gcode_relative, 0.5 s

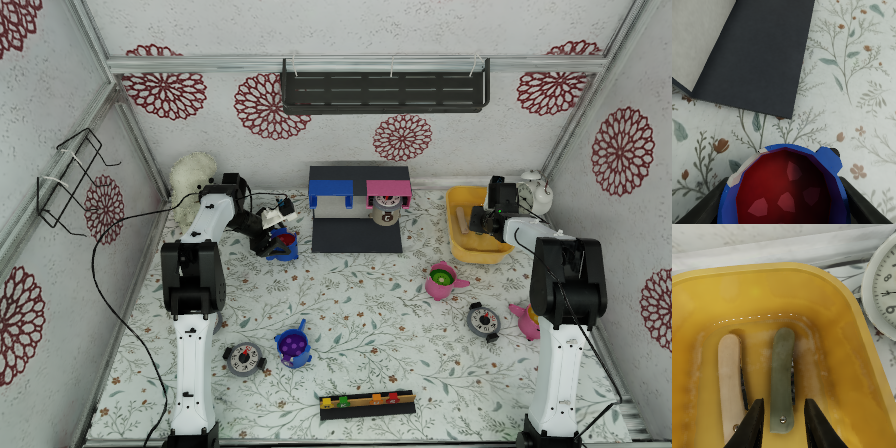R 587 -359 54, 68 -16 -71, -22 -97 1, 32. L 518 189 59, 9 -69 -72, -98 -18 5, 68. Camera -124 62 897, 64 -1 -77, -2 -100 0

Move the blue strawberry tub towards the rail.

T1 G91 G1 X0.0 Y0.0 Z0.0 A0.0 B0.0 C0.0 S32.4
T2 G91 G1 X-49.5 Y-24.5 Z61.6 A-0.8 B-7.8 C2.7 S27.1
